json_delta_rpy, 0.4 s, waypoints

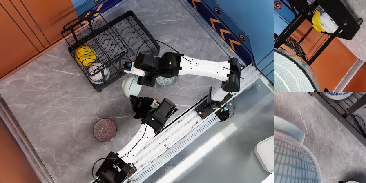R 275 -42 227, 33 31 -89, 67 -74 -1, 39. L 229 37 202, 92 6 -38, -31 71 -63, 5. Camera -53 215 1426, 23 -17 -96, -60 -80 0

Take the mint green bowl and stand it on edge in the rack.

{"right": {"position": {"x": 3.6, "y": 3.5, "z": -3.6}, "rotation": {"roll": 0.0, "pitch": 0.1, "yaw": 0.5}, "grip": 0.15}, "left": {"position": {"x": 0.1, "y": 0.1, "z": 0.2}, "rotation": {"roll": 0.0, "pitch": -0.1, "yaw": 0.0}, "grip": 0.00}}
